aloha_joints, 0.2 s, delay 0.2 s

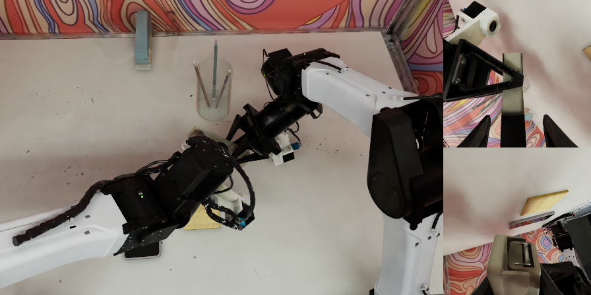R joints 21 123 93 -67 -52 103, 318 -48 95, -33 72 -61, -94 -18 30, 38. L joints -57 90 54 -7 -25 93, 287 -10 134, 71 -33 -62, -35 60 -72, 57. Camera 0 5 723, 47 -5 -88, -3 -100 4
[-1.001, 1.569, 0.950, -0.123, -0.437, 1.615, 0.61, 0.358, 2.149, 1.631, -1.177, -0.910, 1.801, 0.42]

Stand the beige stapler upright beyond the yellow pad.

[-0.973, 1.666, 1.008, -0.048, -0.442, 1.609, 0.61, 0.358, 2.149, 1.629, -1.177, -0.910, 1.801, 0.00]
